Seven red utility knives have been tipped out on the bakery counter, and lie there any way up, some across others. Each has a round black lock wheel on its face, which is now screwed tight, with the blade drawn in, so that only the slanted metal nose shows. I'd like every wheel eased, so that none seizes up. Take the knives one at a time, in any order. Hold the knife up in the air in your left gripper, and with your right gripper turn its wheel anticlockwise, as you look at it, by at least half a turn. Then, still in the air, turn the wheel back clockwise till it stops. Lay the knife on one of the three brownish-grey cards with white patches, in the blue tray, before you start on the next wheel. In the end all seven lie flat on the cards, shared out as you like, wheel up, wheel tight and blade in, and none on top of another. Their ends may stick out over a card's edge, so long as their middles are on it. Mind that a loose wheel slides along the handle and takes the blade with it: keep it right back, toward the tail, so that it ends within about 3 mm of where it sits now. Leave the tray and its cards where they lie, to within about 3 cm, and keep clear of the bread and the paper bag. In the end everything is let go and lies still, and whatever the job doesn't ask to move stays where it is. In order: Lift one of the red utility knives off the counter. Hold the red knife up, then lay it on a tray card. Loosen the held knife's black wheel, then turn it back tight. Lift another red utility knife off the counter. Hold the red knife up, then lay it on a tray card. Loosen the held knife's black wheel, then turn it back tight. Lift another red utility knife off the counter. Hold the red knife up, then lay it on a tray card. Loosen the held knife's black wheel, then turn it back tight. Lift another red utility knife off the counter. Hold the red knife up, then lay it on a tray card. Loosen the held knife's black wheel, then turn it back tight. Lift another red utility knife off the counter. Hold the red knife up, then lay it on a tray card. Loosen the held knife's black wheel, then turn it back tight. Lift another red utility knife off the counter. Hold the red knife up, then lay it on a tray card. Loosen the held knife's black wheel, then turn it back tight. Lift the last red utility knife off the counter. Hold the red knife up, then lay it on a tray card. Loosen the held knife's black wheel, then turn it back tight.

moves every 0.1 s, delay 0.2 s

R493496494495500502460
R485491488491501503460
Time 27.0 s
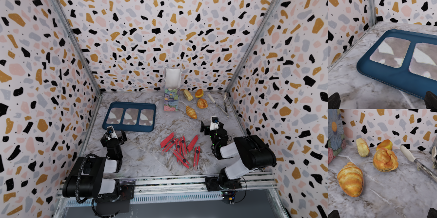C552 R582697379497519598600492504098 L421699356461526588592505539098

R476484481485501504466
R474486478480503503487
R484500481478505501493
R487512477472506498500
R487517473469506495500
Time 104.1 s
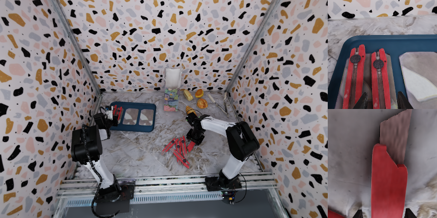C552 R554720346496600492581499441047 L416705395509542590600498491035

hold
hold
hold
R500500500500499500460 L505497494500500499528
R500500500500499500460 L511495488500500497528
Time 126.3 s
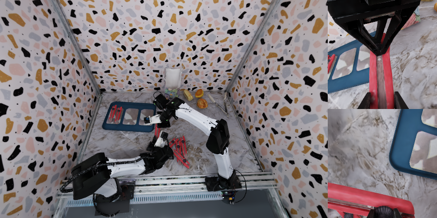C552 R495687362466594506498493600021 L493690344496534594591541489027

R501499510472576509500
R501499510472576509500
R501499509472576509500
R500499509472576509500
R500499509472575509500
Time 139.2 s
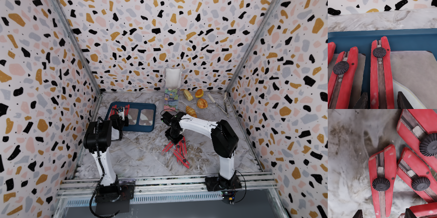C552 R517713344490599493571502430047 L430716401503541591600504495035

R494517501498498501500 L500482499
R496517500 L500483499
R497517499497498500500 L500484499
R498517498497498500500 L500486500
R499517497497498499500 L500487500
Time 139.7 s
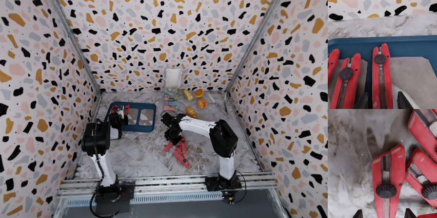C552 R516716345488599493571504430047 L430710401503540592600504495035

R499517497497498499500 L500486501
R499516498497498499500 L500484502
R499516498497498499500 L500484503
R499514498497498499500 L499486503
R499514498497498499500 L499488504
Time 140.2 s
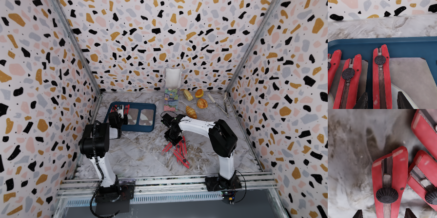C552 R516717345487599493571504430047 L430708400503542591600504495035

R500513497497498499500 L499489503
R500513497497498499500 L500489504
R500511498 L500488504
R500506499 L499489504
R499502500 L500493502
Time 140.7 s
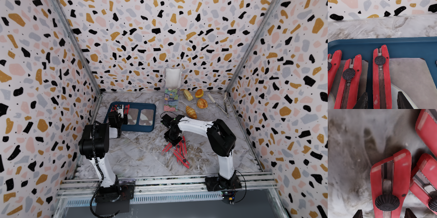C552 R516720344488599491572502431047 L430707401503542591600504495035

hold
L500503499
L500502499
hold
hold
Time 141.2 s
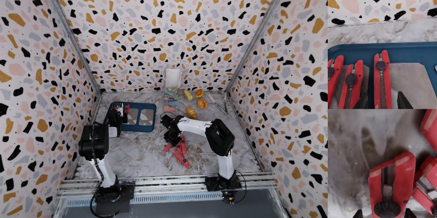C552 R516720344488599490572502431047 L430705401503542591600504495035

R500499500500500500460 L508497489500500500528
R500500500500500500460 L517494479500500500528
R500499500500500500469 L525491468500499500515
R500500500500500500469 L529492464
R501499500500500500469 L525495465
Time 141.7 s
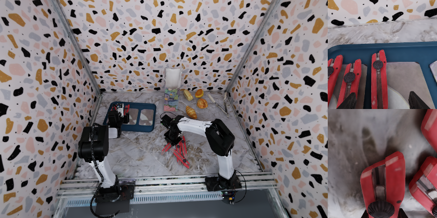C552 R516720344488599491572502431032 L434702397505541591600504493062

R500500500 L521497465499497500500
L520498464498497501500
L520499464498497501500
R500491500 L521500464497496501500
R500482500 L520503463497495500500
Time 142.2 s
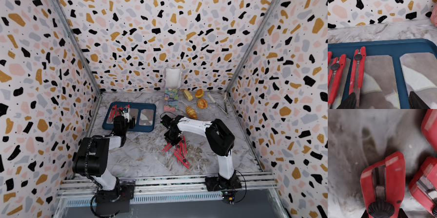C552 R516720344488599491572502431032 L447695384507538592599505491062

R500474500 L519505462496495500500
R501465505 L518507462496493499500
R503460509 L517507462496492498500
R506457511 L516508462496491497500
R505455512502499502490 L513510462495491497500
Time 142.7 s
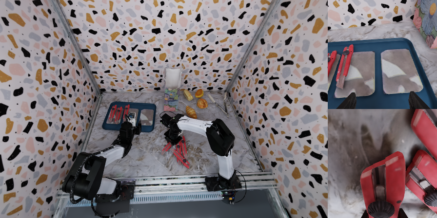C552 R516716344490599489573499432032 L460690371508536593599503490062

R503454512503497503490 L512510462495490497500
R501455511503496504490 L511511463495490497500
R496462508503492506490 L511512462495490499500
R492468506504489507490 L510513462496489501500
R487472505504486509490 L508514463496489503500
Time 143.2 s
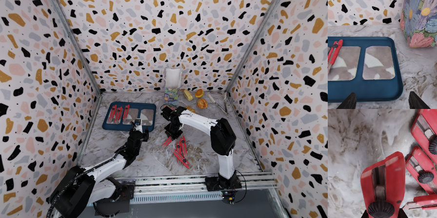C552 R516705349488599490575502434032 L472685357509534593600496492062

R483475505505484510490 L507513464497490507500
R479477505506483511490 L506509465498490509500
R478480505506484510490 L507503469499491510500
R475481506506483511490 L508498470501493513500
R471481507507481511490 L508498470501494518500
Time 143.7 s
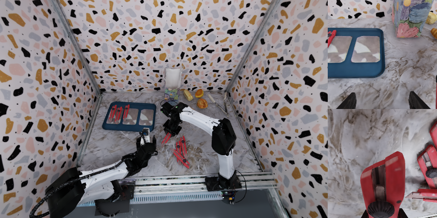C552 R512699351481598491585512448032 L483686342508536593600499492062

R473485505506483510490 L503504475501494520500
R472486505507482510490 L502506476501495524500
R470485505508480512490 L500505476502497527500
R465482507510478513490 L503503475503499530500
R462480509511476515490 L501502476503501532500
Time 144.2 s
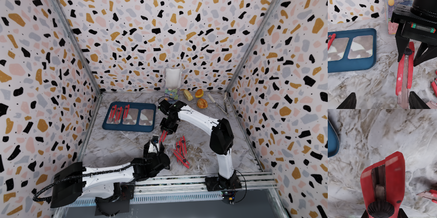C552 R504696352474596492592522467032 L493683331505537593599513490062

R469483507509482512490 L492509500504498526500
R479486505507488509490 L484515522504497520500
R487489504505494506490 L482518535504496515500
R489490504504496506490 L486517531503498512500
R489490504503498506490 L496515524502501509500
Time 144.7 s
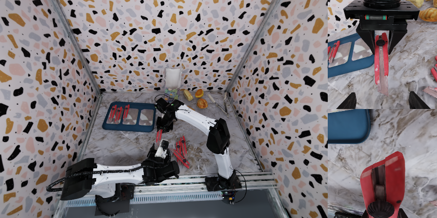C552 R498693354467594493594531486032 L494684331498536593594533489062

R489490504503498506490 L500516520501502508500
R490490503503499505490 L498518518500501508500
R492492503502499504490 L497519516499501507500
R495494501 L496518513499500507500
R498496501 L495518511499500507500
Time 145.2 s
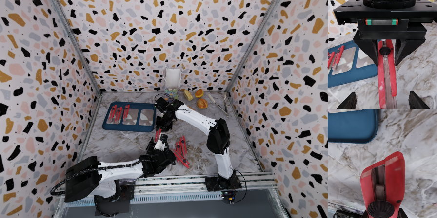C552 R495692354464593494593535489032 L494685340498533594593534490062

L495519509499500507500
L494519508498500507500
L494519508498499507500
L493519507498499507500
L493518504498499507500
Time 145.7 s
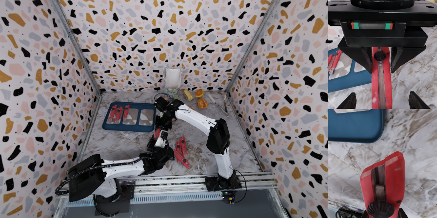C552 R495691355463593494592537489032 L495686344499533594593534489062

L493517502498499506500
L493517500498499506500
L492517500498499507500
L491517500498499507500
L491518500498499507500
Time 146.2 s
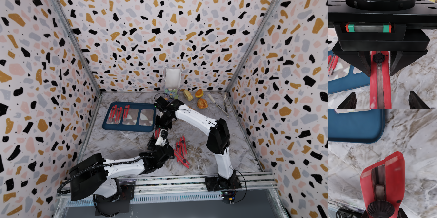C552 R495691355463593494592537489032 L495686345499533594593534489062

L493515500498499506500
L496508500499499504500
L498502500
hold
hold
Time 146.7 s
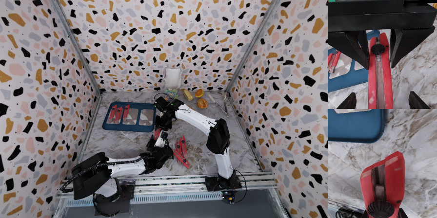C552 R495691355463593494592537489032 L494690344497535594591539488062

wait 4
L498500500500499500460
L498500500500499500460
L498500500500500500460
L498500500500500500473
L498500500500500500473
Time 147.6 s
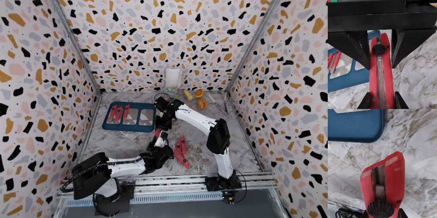C552 R495691355463593494592537489032 L493690345497534594591539489028

L498500500500500500473
L498500500
hold
hold
hold
R501500499500500500514
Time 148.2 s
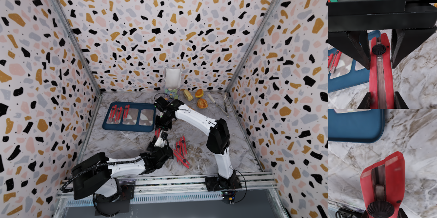C552 R495691355463593494592537489032 L493690345497534594591540489028

R501500499500500499512
R501500499500500499511
L503496500
L506494501
L506494501501500497490
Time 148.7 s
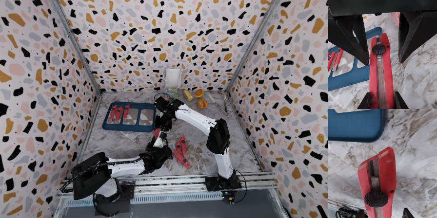C552 R495691354463593494592537489043 L491692344495535593590542489028

L506494501
L506494501
R504493504501501500500 L505494501
R507484507502501499500 L504495501
R506482513506505499500 L502497501
R506484517509507498500
R508492518509509496500
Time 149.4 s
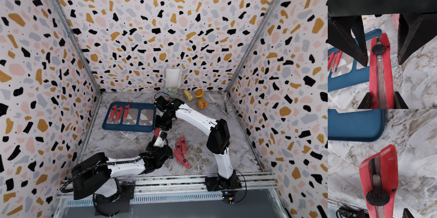C552 R494687355462592496592537490043 L492691345496535594591540490028

R506492517509509497500
R503491513500524500500
R501492509492540503500
R500491506486552506500
R499492505482559507500
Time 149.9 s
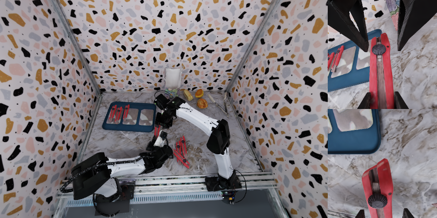C552 R497686359467594505591533474043 L492690345496535594591540490028

R498495504486548506500
R497499504490535505500
R496502505495524504500
R496505505496518503500
R497508503497515502500
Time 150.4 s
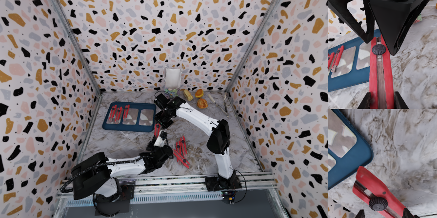C552 R496686360466594506564528428043 L492690345496535594591540490028

R498508503497512501500
R500508502498508500500
R500505502499505500500
R501506502500504500500
R501506502
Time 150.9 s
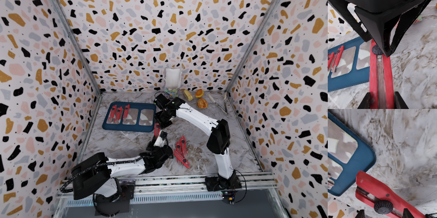C552 R495687361465593508555527421043 L492690345496535594591540490028

R501506501
R501503501
hold
hold
hold
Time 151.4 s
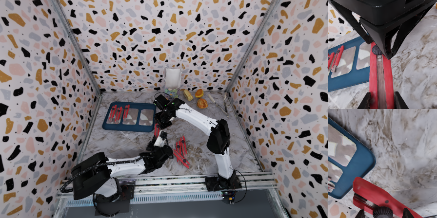C552 R495688361466594508552526419043 L492690345496535594591540490028

R501498499
R500497499
R500498499
hold
hold
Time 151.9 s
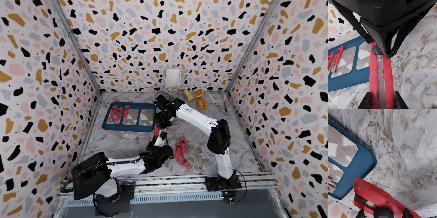C552 R495688361466593509552527419043 L492690345496535594591540490028

hold
R500500500500499499495
R500500500500499499495
R499499500500500500493
R499499501500500500493
R499499501500499500493
R499499501500500500493
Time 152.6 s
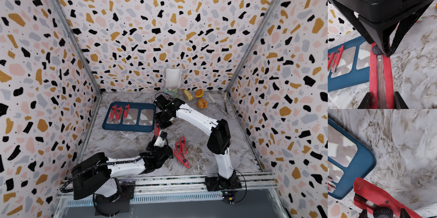C552 R495688361466594509552527419034 L492690345496535594591540490028

R499500501500499500493
R499501500499499500493
R499502500499500499493
R499503500499500499493
R500505500499500499493
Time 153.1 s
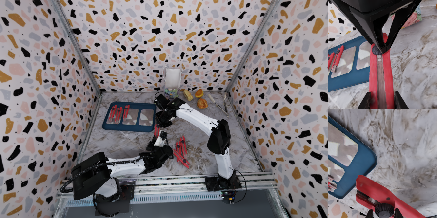C552 R495687361465593509552527419021 L492690345496535594591540490028

R500507500499500499493
R500507500499500499493
R500507500499500499495
R500506500499500499495
R500505500499500499495
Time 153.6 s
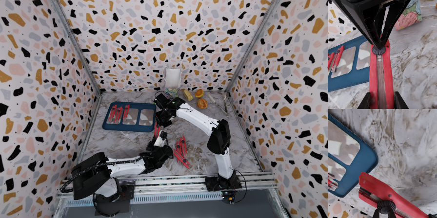C552 R495687361465593509552527419009 L492690345495535594591540490028

R500503500500500500495
R500502500
R500502500
R500502499500500500540
R500502500500500500540
R501501499500500500529
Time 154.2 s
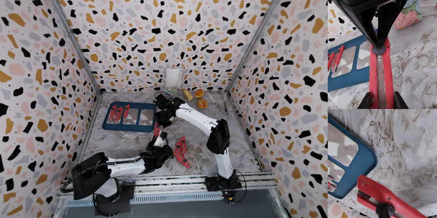C552 R495687362466593509552527419014 L492691345495535594591540489028

R500499499500500500505
hold
R500497500
R500497500
R500497500
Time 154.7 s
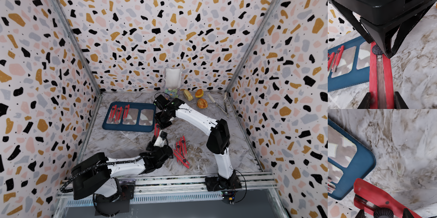C552 R495689361466594509552526419043 L492690345495535594591540490028

R500497500
R500497500
R500497500
R500498500
R499499500
R499500501
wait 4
R499500501500500500495
R498499502500500500495
R499500502500500500493
R499500501500500500493
R499501501500500500493
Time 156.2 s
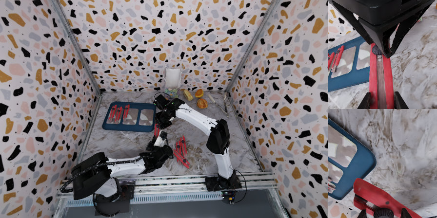C552 R495688361466594509552527419037 L492690345495535594591540490028

R499501501500500500493
R499501501500500500493
R499501501500500500493
R499501501500500500493
R499500501500500500493
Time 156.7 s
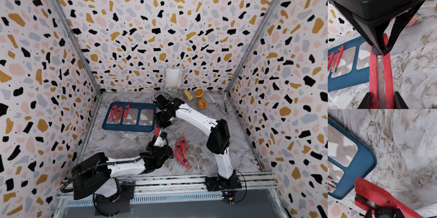C552 R495688361466594509552526419024 L492690345495535594591540490028

R499500502500500500493
R499500502500500500495
R500500501500500501495
R500500501500500501506
hold
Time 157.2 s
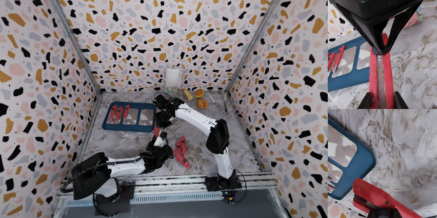C552 R495688361467594508553526419021 L492690345495534594591540490028

R499500501509478498500
R499500501517455496500
R499500502524437494500
R499500502527428493500
R499500502528423492500
R499500501529421492500
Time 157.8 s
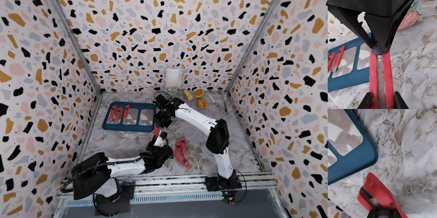C552 R495688362466594508584534457021 L492690345495534594591540490028

R499500501530420491500
R499500501530419491500
R500500502530419491500
R500500503531419491500
R500500502531419492500
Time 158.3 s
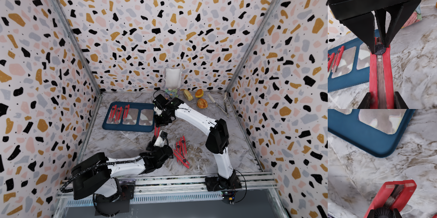C552 R494688362466594507580525554021 L492690345495535594591540489028

R500500502531419492500
R501500503531420492500
R502500504531420492500
R502500505532420492500
R502500506532420492500
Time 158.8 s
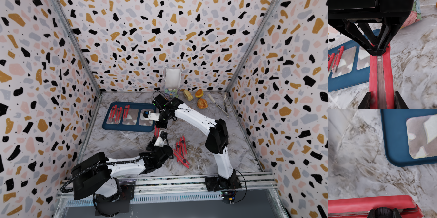C552 R494688362466594506497493600021 L492691345495535594591541489028

R502500507527435493500
R502500508522450495500
R502499509516467497500
R502499509512478498500
R502499510505495500500
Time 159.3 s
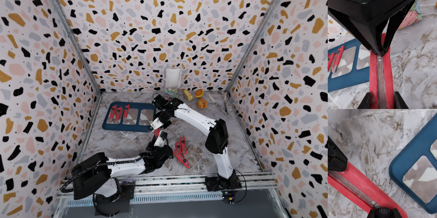C552 R493688361466594505429471565021 L492691345495535594591540489028

R502499511500509501500
R502499512492532503500
R501499512485550505500
R502499512480564506500
R502499512477571506500
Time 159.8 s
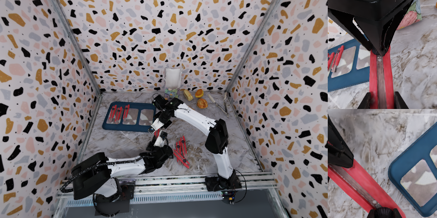C552 R494688361466594505437474573021 L492691345495535594591540490028

R502499512475575507500
R503499512474576507500
R504499512474577507500
R504500511473577507500
R503499511473578507500
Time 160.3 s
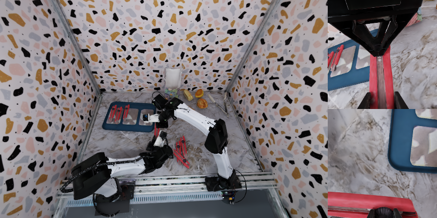C552 R494688362466594506514499599021 L492691345495535594592538490028

R504499510473578508500
R503499510473578508500
R503499510473578508500
R502499509473578508500
R502499509473577508500
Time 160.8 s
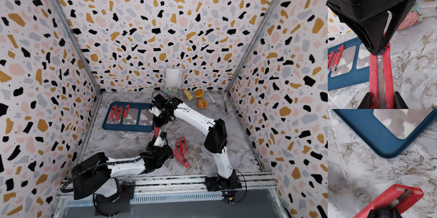C552 R494688362466594507584526548021 L492690345495535594592539491028

R501499508473577509500
R500499508473577509500
R499499508473577509500
R499499508474577509500
R497498506479564508500
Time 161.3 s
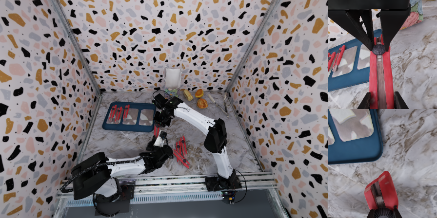C552 R494688362467594507584532456021 L492690345494534594591540491028

R495497505483552507500 L502501499
R495497506490534505500 L502501499
R494497506495520504500 L502501499
R494497506498513504500 L502501499
R494497506500509504500 L502501499
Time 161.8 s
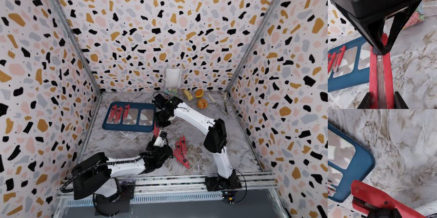C552 R494688361468595506546521414021 L492690345494534594591541491028

R493497507500507504500 L502501499
R493497507501506504500 L502501499
R493497506501505503500 L502501499
R493497506502503503500 L502501499
R494497507502502503500 L502501499
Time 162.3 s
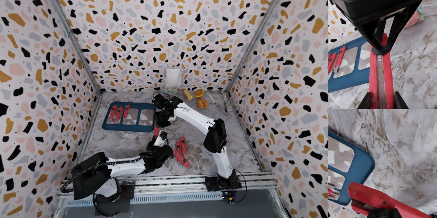C552 R494688361469595506541519411021 L492690345494534594591541491028

R494496507503501503500 L502501499
R494496506503500503500
R494496506503500503500
R494496506503500503500
R494496506502502503539
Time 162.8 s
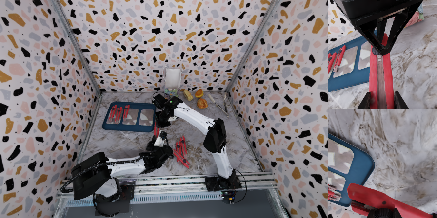C552 R494689361469595506539518410021 L492690345494534594591541491028

R494496506501505503539
R498497501500503501523
R505502494497501498500
R505502493498498497500
R504502492498497497500
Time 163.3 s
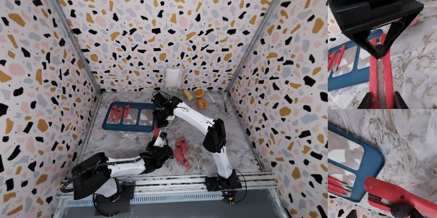C552 R491687364464593511532523408060 L492690345494534594591540491028

R505501489498497497500
R507499487498497497500
R512490486498496497500
R515481486498496497500
R519469484498496497500
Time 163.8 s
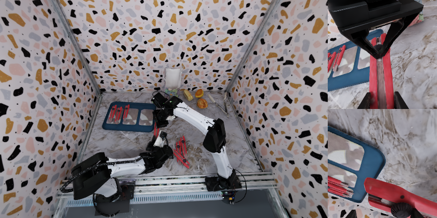C552 R491687365464593511530522407060 L492690345494534594591540491028

R523459483498496497500
R536467486498495496500 L487507509498499499490
R555487486495495492500 L472508520499495495490
R571505486491495488500 L459510530500492491490
R573510487491494488500 L454509534501491489490
